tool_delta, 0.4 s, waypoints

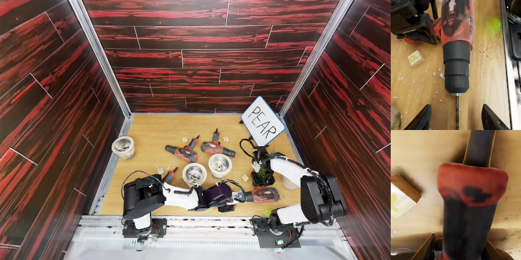R 331 869 327, 3 100 -8, 99 -2 11, 49. L 176 834 247, 71 66 25, 11 24 -96, 57. Camera 897, -1 78 63, 100 1 0

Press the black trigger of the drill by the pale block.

R500500500501499500529 L500500500499500500501
